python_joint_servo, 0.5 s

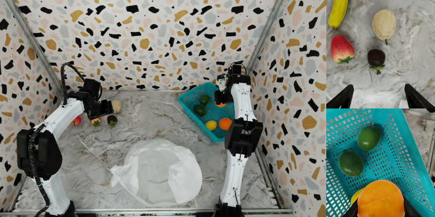R joints -10 134 136 -70 -5 -17, 531 -380 151, 38 2 -93, 14 -99 4, 52. L joints -10 110 95 -49 2 -25, 459 218 144, 42 -12 -90, 21 -95 23, 77. Camera -121 -55 888, 63 -2 -77, -1 -100 1
right.servo_j([-0.172, 2.340, 2.371, -1.223, -0.086, -0.303])
right.gripper.move(0.052)
left.servo_j([-0.175, 1.922, 1.660, -0.860, 0.041, -0.443])
left.gripper.move(0.077)

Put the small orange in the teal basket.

right.servo_j([-0.169, 2.360, 2.395, -1.209, -0.101, -0.305])
right.gripper.move(0.041)
left.servo_j([-0.176, 1.930, 1.658, -0.853, 0.044, -0.444])
